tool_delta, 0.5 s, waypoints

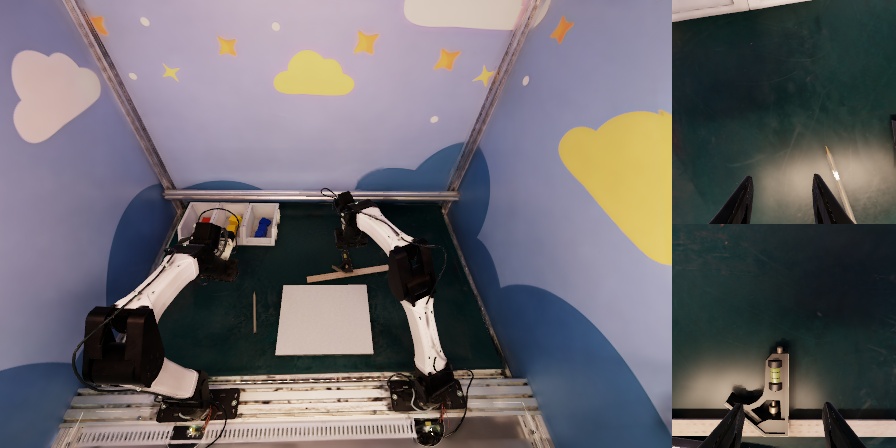R 67 810 622, -4 97 23, 98 0 17, 54. L -319 778 483, 5 92 39, 99 0 -14, 43. Camera 891, 2 74 67, 100 -3 0

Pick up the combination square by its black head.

R490495510500493500499 L470525489500494500501
